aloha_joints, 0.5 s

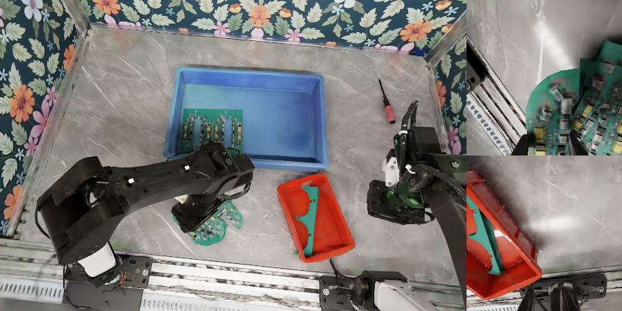R joints 4 67 61 -83 -1 13, 170 -293 153, -1 0 -100, -16 -99 0, 18. L joints -53 103 67 -78 7 -105, 118 121 64, -32 26 -91, 72 -55 -42, 32. Camera -10 16 824, 38 2 -92, 10 -99 2
[-0.925, 1.797, 1.174, -1.357, 0.114, -1.826, 0.34, 0.065, 1.176, 1.071, -1.451, -0.017, 0.230, 0.19]

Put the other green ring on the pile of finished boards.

[-0.963, 1.654, 0.983, -0.923, -0.010, -1.786, 0.23, 0.065, 1.176, 1.071, -1.451, -0.017, 0.230, 0.19]
